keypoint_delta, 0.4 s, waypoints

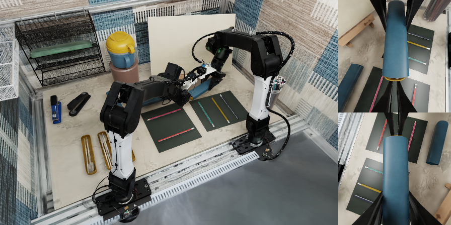R 180 721 831, -37 87 -33, -65 1 76, 45. L 80 731 746, 51 74 43, 65 -1 -76, 8. Camera 851, 0 74 67, 100 0 0

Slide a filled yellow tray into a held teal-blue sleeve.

R474502477464499538524497471 L460500448530502476435509544
